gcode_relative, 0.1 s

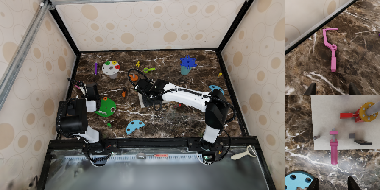R 232 5 127, 29 6 -96, 19 -98 -1, 43. L 333 419 51, 61 54 -58, 66 -76 -2, 48. Camera -150 43 923, 47 1 -88, -2 -100 -2

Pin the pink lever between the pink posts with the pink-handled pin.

T1 G91 G1 X0.5 Y1.4 Z-5.3 A0.0 B0.0 C0.0 S42.8
T2 G91 G1 X0.0 Y0.0 Z0.0 A0.0 B0.0 C0.0 S46.4
